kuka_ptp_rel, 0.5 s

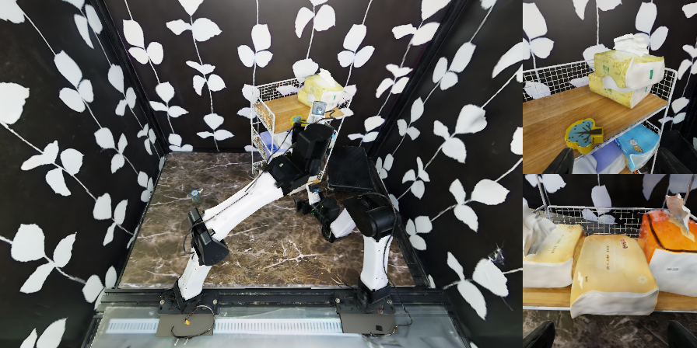R joints 21 119 33 73 -7 -2, 426 -138 59, 88 41 -22, 42 -91 1, 90. L joints -59 118 134 -19 -46 -1, 398 -95 472, 98 -20 -5, -20 -98 -1, 64. Camera -128 66 870, 64 -1 -77, 0 -100 1

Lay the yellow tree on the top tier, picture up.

R: PTP_REL {A1 0.06, A2 -0.23, A3 -0.09, A4 -0.10, A5 0.05, A6 0.01}
R: GRIP(90.1)
L: PTP_REL {A1 -0.07, A2 -0.21, A3 0.01, A4 -0.01, A5 -0.19, A6 0.00}
L: GRIP(65.3)
